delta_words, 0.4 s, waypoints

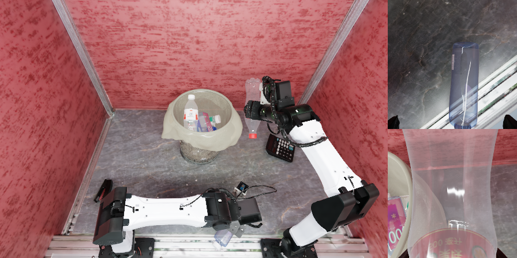R 239 553 546, -17 65 74, 98 19 5, 60. L 123 720 201, 25 92 30, 78 -1 -62, 89. Camera 880, 0 78 63, 100 0 0

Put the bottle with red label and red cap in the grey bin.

R left 30 up 87 away 1 tipaway 14 ccw 2 tipleft 4 close 41 L left 6 down 30 near 16 tipnear 3 cw 1 tipleft 4 open 1
